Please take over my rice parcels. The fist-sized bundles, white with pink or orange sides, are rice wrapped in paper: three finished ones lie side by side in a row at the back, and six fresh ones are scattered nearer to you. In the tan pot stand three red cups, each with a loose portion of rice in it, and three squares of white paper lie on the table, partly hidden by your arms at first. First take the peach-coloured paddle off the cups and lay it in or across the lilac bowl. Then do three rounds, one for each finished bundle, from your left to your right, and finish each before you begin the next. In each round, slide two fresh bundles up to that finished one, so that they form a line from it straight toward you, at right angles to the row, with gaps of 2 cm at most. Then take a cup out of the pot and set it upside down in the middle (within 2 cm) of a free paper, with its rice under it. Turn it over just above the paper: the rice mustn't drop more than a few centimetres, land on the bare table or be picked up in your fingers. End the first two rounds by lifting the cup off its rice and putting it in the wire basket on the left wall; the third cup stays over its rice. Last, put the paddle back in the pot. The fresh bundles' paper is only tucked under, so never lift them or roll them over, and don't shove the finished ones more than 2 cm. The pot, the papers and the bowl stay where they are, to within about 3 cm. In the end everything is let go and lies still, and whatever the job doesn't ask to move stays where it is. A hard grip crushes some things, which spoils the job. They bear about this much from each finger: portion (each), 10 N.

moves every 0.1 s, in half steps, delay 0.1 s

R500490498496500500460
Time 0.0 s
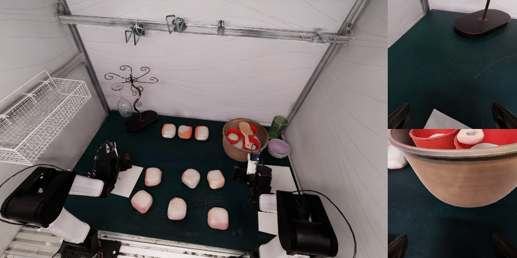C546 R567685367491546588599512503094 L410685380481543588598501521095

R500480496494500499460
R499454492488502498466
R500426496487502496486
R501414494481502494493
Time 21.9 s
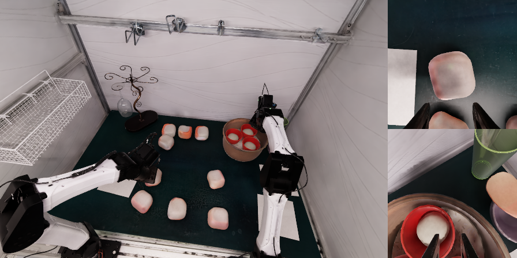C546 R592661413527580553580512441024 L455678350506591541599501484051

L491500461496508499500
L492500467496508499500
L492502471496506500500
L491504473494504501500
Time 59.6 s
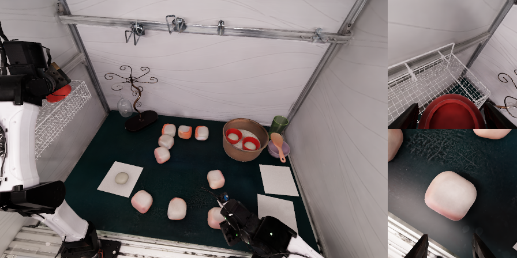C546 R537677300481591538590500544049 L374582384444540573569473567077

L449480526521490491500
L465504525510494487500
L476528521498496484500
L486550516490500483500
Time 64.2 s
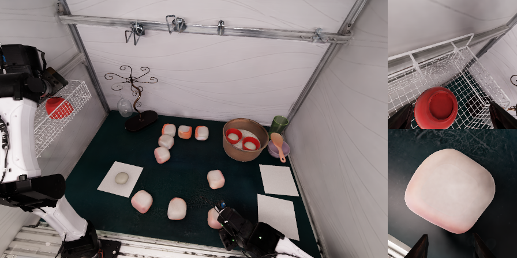C546 R537693300483592535589499545049 L373588384449549571564467569090

R467500546507502507500 L553498469495516511500
R468496548505502505500 L553510471491518509500
R459488559507500507500 L563510468489522511500
R446478571511500511500 L567508468489526511500
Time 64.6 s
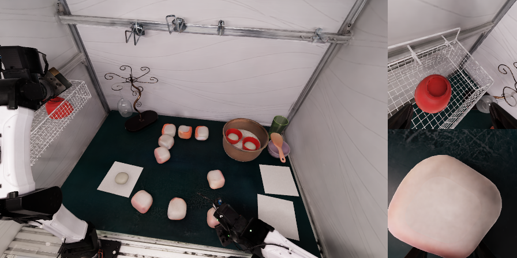C546 R535696304486593534590498543049 L381585377453546575570468563090

R436474584514500512500 L576520466483532512500
R446474569514500514500 L554522479485522510500
R447474573514500514500 L556526477483524508500
R445474577514502512500 L563534474479526509500
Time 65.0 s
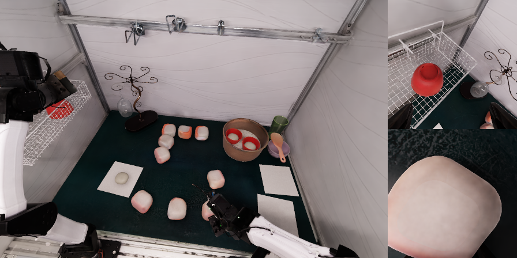C546 R530696311486593535591498542049 L391583371461544581579471554090

R440476588511502511500 L578540466477532511500
R450478571511502511500 L559536475479524509500
R453478574513504510500 L554538467479524511500
R451480577513504508500 L558542467479526511500
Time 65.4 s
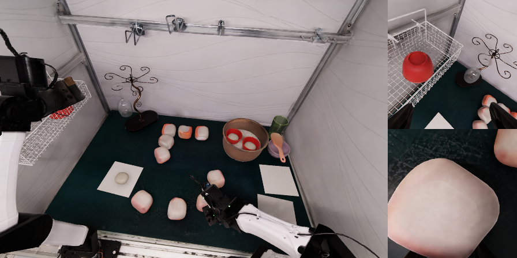C546 R524695320485592536591499541049 L401584366471546584586476544090

R446480587511506509500 L570548463477530513500
R445480595513508508500 L563562458475532513500
R448480597513512508500 L553578457473530513500
R449482595513512508500 L544590462474528515500
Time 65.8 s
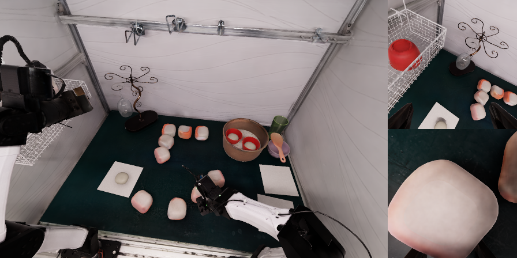C546 R517695331485591538592499538049 L411589358482550585593481531090

R453482594513514508500 L542596467473528513500
R459482594513516506500 L539598473475528513500
R461484593513518506500 L539596477477530513500
R473486574513516504500 L533570488483524510500
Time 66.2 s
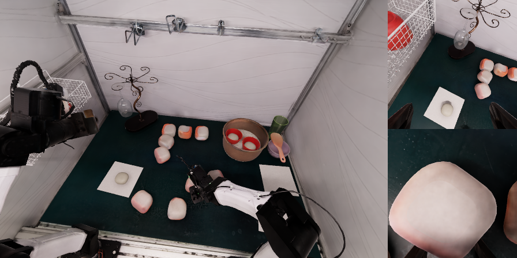C546 R510695342485590541594500534049 L415602351490559580597489520090

R477486573511516505500 L533568488485524508495
R478488579510516503500 L535574486485526508495
R473488592510518503500 L539592477481530510490
R483492573508516503500 L532570484485524508490
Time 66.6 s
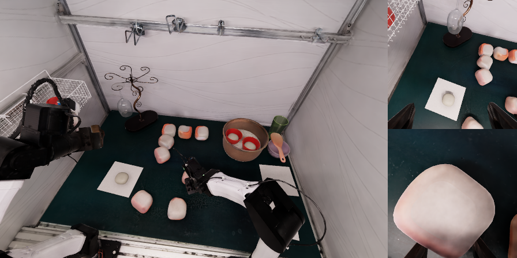C546 R505694352486589544596500529049 L419613346497564577599493510082

R488494568508516501500 L533568486485526508490
R489494572508516501500 L534574484483526508490
R483494589508516501500 L539594475479530511490
R491496572506514501500 L532574482483526508490
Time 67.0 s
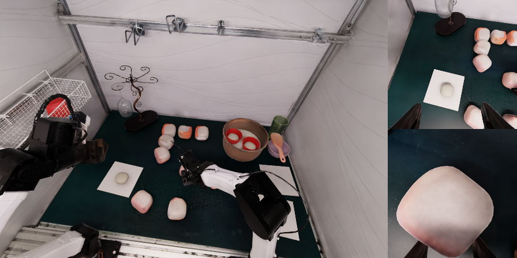C546 R501693362487587547597501525049 L423623342504569572600496498067

R494496569506512499500 L530572480485526508490
R494498569504512500500 L532574478485526508490
R490500584506512499500 L537592471481530510491
R496502567504510500500 L530572478483524510495
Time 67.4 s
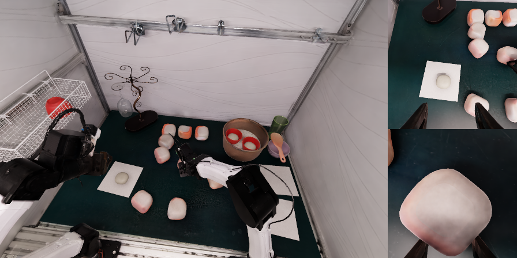C546 R498692372488586550598501521049 L426633338510573567599498487052

R498504565504510498500 L530572478483524510500
R496504569501510496500 L529576476483526508500
R492504584504510498500 L534594466479530511500
R500506564504508498500 L527576474483524510500
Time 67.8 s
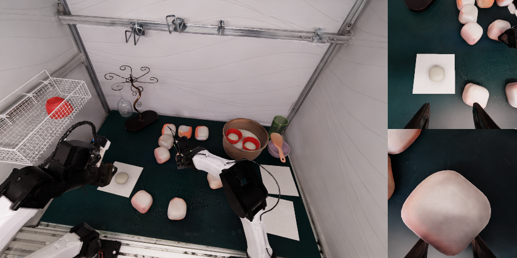C546 R495692382489585551598502519049 L430643333516578561597500476051

R505508560501508496500 L529572472485524508500
R502506562501506496500 L529576472485524508500
R498506579501508496500 L532592464481528510500
R503510560501506496500 L525574473483524510500
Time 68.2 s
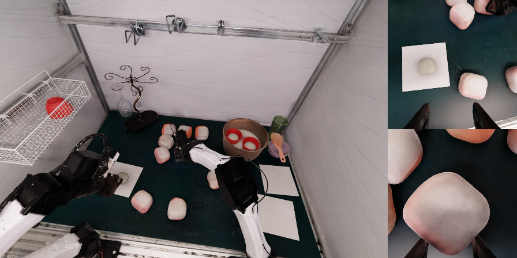C546 R492691391489584553599502517049 L434653329520581554594500465051

R508512549499506494500 L525572473483524510500
R509514541499504494500 L527576471483524508500
R506512546499504494500 L528586464481526510500
R509514539499504494500 L522572467485522508500
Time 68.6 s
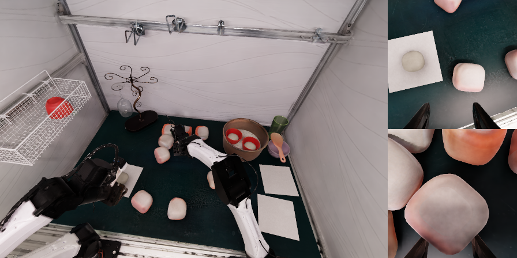C546 R491691398490584554599502515049 L437663324523586546589500454051

R512514531499504494500 L519560473487518508500
R515516522499502494500 L517552478489516507500
R515516520 L513552478489516507500
R515516520 L511548478489514507500
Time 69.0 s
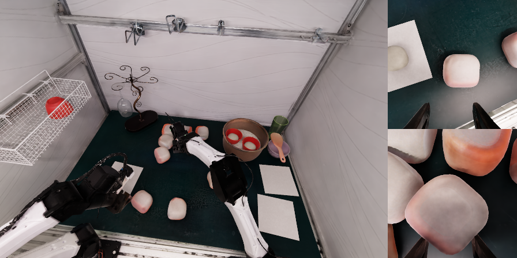C546 R490691400490584554599502515049 L440669322525587541585500448051

R515516520 L507544479489512507500
R514516518 L508540481491512507500
R514516516 L502534484491508507500
R514516516 L502534484491508507500
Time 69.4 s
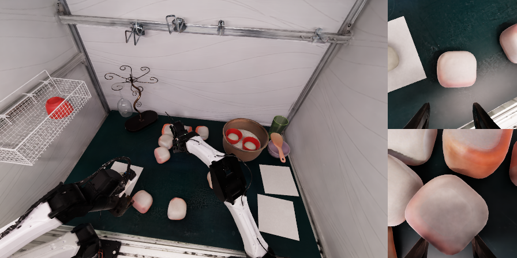C546 R490691401490584553599502515049 L442672320527588539583499445051

R514516516 L502534484491508509500
R514516516 L502538482491510509500
R514516512 L502538482489508509500
R511514507 L498534484491506509500
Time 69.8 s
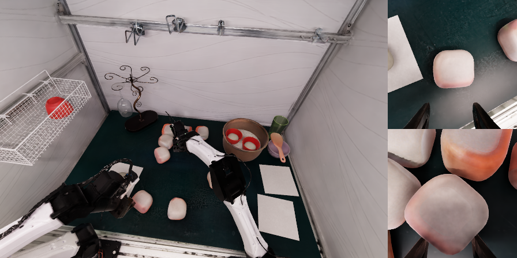C546 R491692402491584554599501515049 L442674320527588538582499443051

R507508505 L498528486491506509500
R502500504 L496526486491504509500
R502496504 L494526487491504509500
R500494502 L494526487491504509500
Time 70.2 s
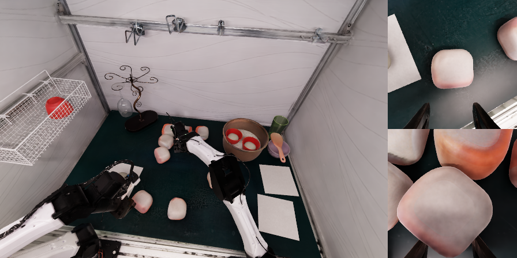C546 R492694403492584553599500515049 L443675320527589538582499442051

R500494502 L494526487491504507500
R500494502 L495522489493504507500
R500494502 L497512490495502505500
R500496502 L497504494
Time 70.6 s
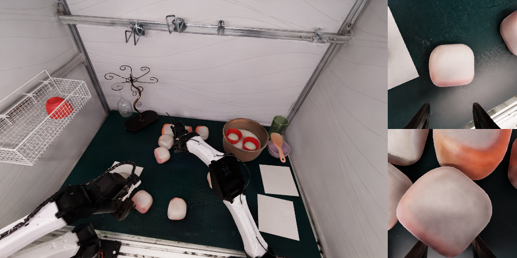C546 R492693403493584553599500514049 L442677318526590534581499441051

R500496502 L498502496
R500496502 L496502499
R500496502 L496502499
R500496502 L496502499
R498496502
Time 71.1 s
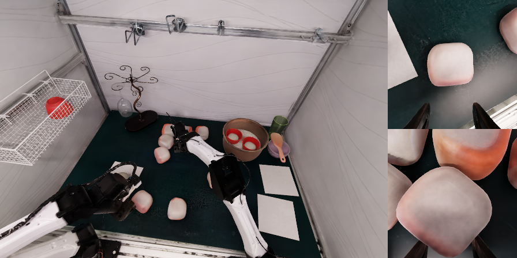C546 R492693403493584553599500514049 L442678318525591534581499441051

R500496502
R498496502
R498496502
R498496500
R498496500
R498496500
hold
R498496500
R498496500
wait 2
R501486492 L500512500
R502476482 L500524500
R503448473 L500546500
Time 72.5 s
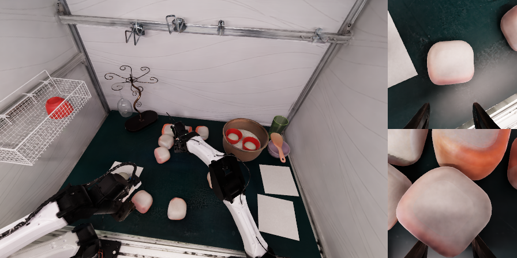C546 R492694403493584553599500514049 L442680317524592532581500441051

R504420463 L505556505
R501404462 L509554509505502495500
R501396460 L516538516507502493500
R501398462 L521526522509502491500
